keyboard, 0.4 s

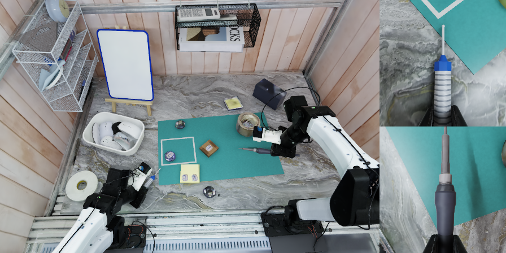R 289 750 391, -21 98 6, 31 0 95, 15. L -197 855 293, 32 83 46, 82 0 -57, 17. Camera 871, -2 83 56, 100 2 0

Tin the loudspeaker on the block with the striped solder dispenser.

R> r1 w1 x15 L> a1 r3 s1 z19
